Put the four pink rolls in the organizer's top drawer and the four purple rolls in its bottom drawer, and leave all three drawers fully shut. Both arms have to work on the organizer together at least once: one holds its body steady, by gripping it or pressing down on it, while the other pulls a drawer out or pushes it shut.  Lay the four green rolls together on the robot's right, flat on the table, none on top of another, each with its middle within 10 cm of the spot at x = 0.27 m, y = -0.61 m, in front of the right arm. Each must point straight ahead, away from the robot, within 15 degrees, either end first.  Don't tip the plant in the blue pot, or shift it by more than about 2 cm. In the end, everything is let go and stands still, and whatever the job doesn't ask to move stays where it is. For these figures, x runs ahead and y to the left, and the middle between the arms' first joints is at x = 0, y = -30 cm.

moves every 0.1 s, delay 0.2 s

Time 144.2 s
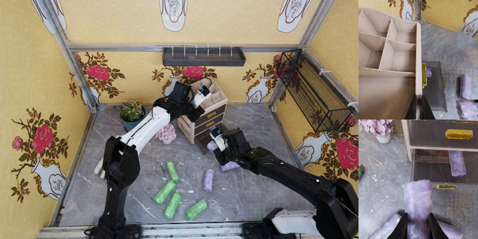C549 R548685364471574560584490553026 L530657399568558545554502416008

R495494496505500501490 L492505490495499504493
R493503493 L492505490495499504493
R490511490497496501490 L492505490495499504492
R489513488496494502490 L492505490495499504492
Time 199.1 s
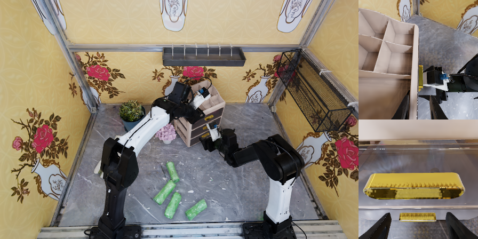C549 R541706397454545576586501551073 L529657395567561542554498416029

R470471443496500503489 L498463502510500487500
R452472450488501503489 L497451500512501484500
R456488463480505497493 L495441497513502483500
R470503471474509489500 L493432494515502482500
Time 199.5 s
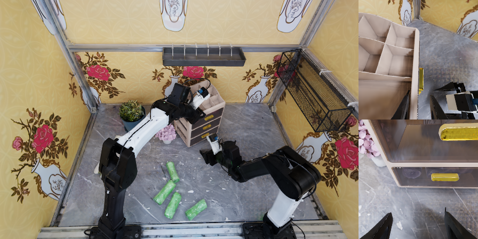C549 R533701375449549571583505556063 L529656396570556544555497417029

R482513476471512483500 L481431487515502485500
R486516474470513479500 L471431481515502488500
R485521469468512477500 L464430477515503490500
R486527465467511475500 L463430476516504490500
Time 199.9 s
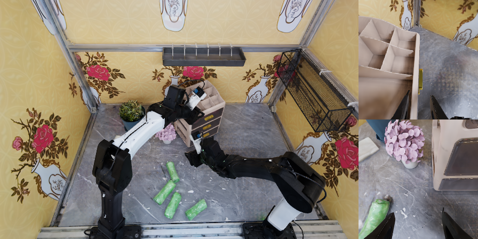C549 R515696368454566560585512552062 L525655394573551545556493418029

R490527464467511474500 L459431474517502491500
R493523465469511474500 L456432472518499491500
R496518466472510476500 L442433473520494492500
R498515467474509477500 L431431475522490492500
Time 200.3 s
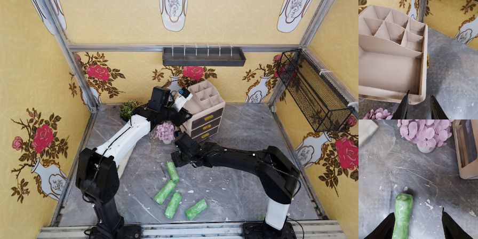C549 R503698362469585543589510545062 L512653390571552548561490421029

R505513470478507480500 L422430478523486493500
R509512474481506483500 L419432479524485494500
R515510478485505486500 L427436480523487495500
R515508483488504489500 L434442480522489496500
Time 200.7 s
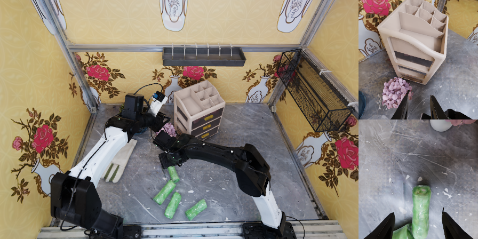C549 R494699356484595526592505538062 L486651384561551561575490434029

R515506487492502492500 L459445483521495498500
R513505490494501494500 L478447485520500499500
R511504492496501495500 L497447489520505500500
R510504494497500496500 L506447490521507500500
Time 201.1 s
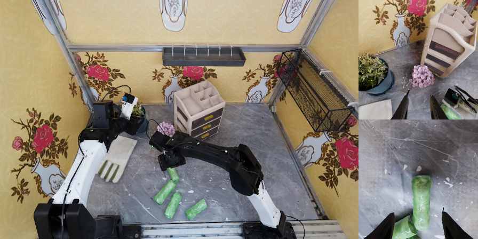C549 R495700352492598518594501535062 L461648380546548575588490453029

R509503495497500496500 L507447491521507501500
R508503495497500496500 L508447491521507501500
R507503496498500497500 L508444491522507501500
R505502498 L508444491522507501500
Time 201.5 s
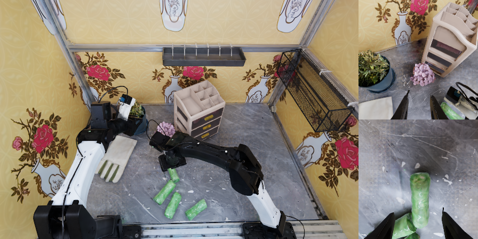C549 R496700352494598517594500534062 L461649380547549574587489452029

R503502499 L507448493521506501500
R502502499 L505457497517504501500
R502502500 L502470501512502501500
R502502500 L501483502507501501500
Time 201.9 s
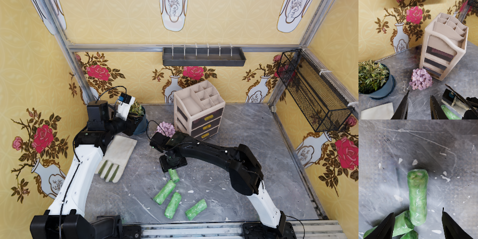C549 R497701351495599516594499534062 L462641377550541576585494447029

R502502500 L500495502
R502502500
hold
hold
